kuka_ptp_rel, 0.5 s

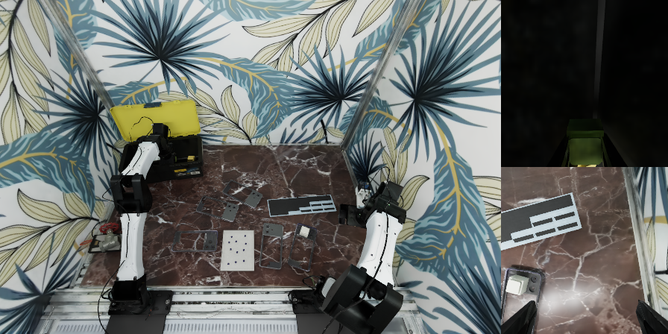R joints -36 68 57 -56 -10 -23, 235 -433 154, 41 -8 -91, -18 -98 1, 93. L joints 1 149 139 -55 -3 -99, 603 325 50, 42 6 -91, 89 16 42, 30. Camera -110 -61 878, 62 -1 -78, -1 -100 0

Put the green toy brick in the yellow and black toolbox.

L: PTP_REL {A1 -0.02, A2 -0.21, A3 -0.18, A4 0.07, A5 -0.01, A6 -0.01}
L: GRIP(19.4)
